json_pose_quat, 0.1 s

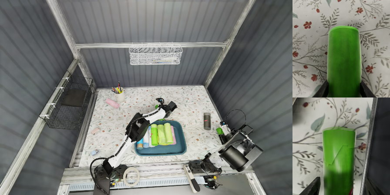R 177 -519 35, 38 -25 -89, 11 -94 31, 70. L 421 -60 26, 57 9 -82, 14 -99 -1, 36. Camera -124 90 908, 63 -4 -77, -6 -100 0
{"right": {"position": [0.177, -0.519, 0.035], "rotation": [0.145, 0.968, 0.084, 0.186], "gripper": 0.070}, "left": {"position": [0.421, -0.060, 0.026], "rotation": [0.026, -0.951, -0.066, -0.301], "gripper": 0.036}}

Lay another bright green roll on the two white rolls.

{"right": {"position": [0.178, -0.515, 0.027], "rotation": [0.137, 0.968, 0.086, 0.193]}, "left": {"position": [0.417, -0.060, 0.076], "rotation": [0.025, -0.950, -0.067, -0.304], "gripper": 0.000}}
